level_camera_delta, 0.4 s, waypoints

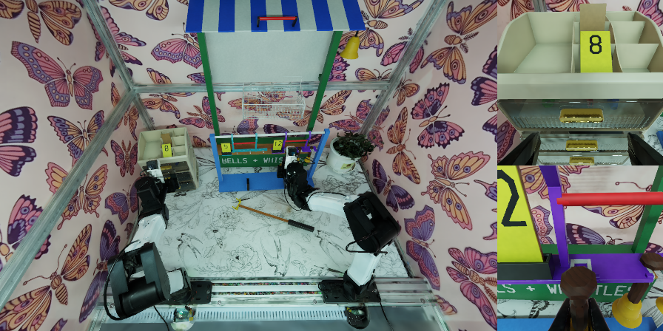R 163 699 603, -5 18 98, 100 0 5, 12. L -355 681 511, -16 26 95, 99 0 16, 75. Camera 903, -1 78 63, 100 1 0

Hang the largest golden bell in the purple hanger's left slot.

R500505518499500500493 L500499500500500500501
